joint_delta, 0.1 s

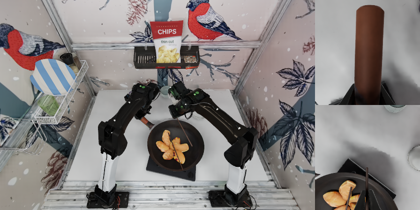R joints 38 110 115 -68 6 12, 379 -43 225, 40 19 -89, 41 -91 -1, 4. L joints -28 122 126 -91 -21 -80, 392 162 183, 20 29 -94, 80 -60 -2, 31. Camera -119 51 884, 64 0 -77, -1 -100 -1

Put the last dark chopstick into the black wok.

R551477414487543637496 L500500500500500500493
